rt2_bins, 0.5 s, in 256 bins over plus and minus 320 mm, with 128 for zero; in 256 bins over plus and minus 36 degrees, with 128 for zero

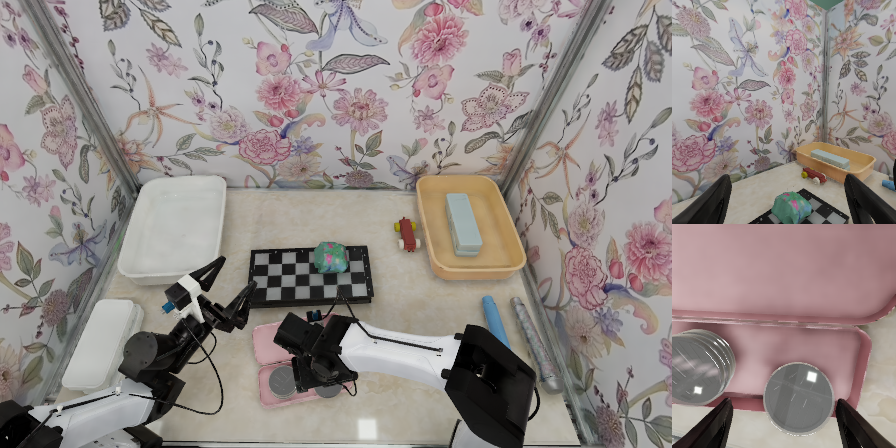R 163 -30 54, 16 9 -98, 25 -97 -5, 76. L 267 132 275, 73 -57 36, -62 -79 1, 83. Camera -128 -48 898, 64 -1 -77, 0 -100 1

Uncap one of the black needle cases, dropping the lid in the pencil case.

0 125 127 118 127 127 129 48 128 128 128 128 128 128 31
